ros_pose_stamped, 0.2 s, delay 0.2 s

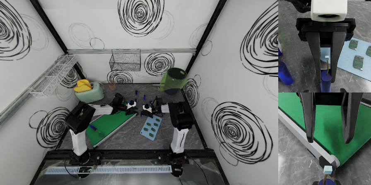R 327 -102 56, 2 93 -36, 100 -2 0, 19. L 332 -50 96, -3 -93 -36, -100 3 2, 35. Camera -55 -71 801, 64 0 -77, 0 -100 0
right_pose: {position: {x: 0.3269, y: -0.1018, z: 0.0562}, orientation: {x: -0.590, y: -0.577, z: -0.402, w: 0.397}}
right_gripper: {position: 0.0190}
left_pose: {position: {x: 0.3317, y: -0.0497, z: 0.0956}, orientation: {x: 0.577, y: -0.588, z: 0.390, w: 0.411}}
left_gripper: {position: 0.0349}

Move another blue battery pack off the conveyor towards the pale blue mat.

right_pose: {position: {x: 0.3264, y: -0.1030, z: 0.0531}, orientation: {x: -0.598, y: -0.578, z: -0.394, w: 0.391}}
right_gripper: {position: 0.0517}
left_pose: {position: {x: 0.3315, y: -0.0496, z: 0.0952}, orientation: {x: 0.578, y: -0.588, z: 0.389, w: 0.412}}
left_gripper: {position: 0.0358}
